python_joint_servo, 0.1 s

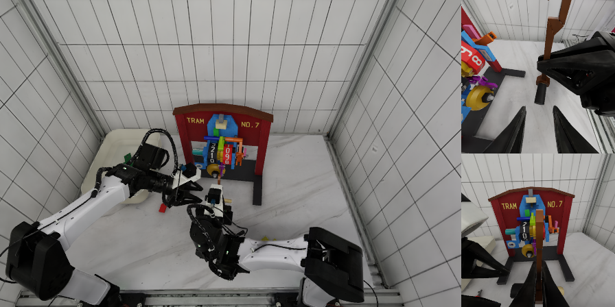R joints 72 90 47 38 80 7, 264 -30 246, 99 -14 -1, -15 -99 -4, 6. L joints -25 87 70 -39 51 45, 272 37 215, 0 -86 -52, -100 -2 5, 40. Camera -120 -62 880, 64 0 -76, 0 -100 0
right.servo_j([1.257, 1.567, 0.825, 0.670, 1.401, 0.115])
right.gripper.move(0.006)
left.servo_j([-0.433, 1.513, 1.227, -0.680, 0.890, 0.793])
left.gripper.move(0.040)

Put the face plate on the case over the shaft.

right.servo_j([1.135, 1.615, 0.703, 0.915, 1.248, 0.017])
right.gripper.move(0.000)
left.servo_j([-0.459, 1.502, 1.158, -0.483, 0.777, 0.589])
left.gripper.move(0.041)
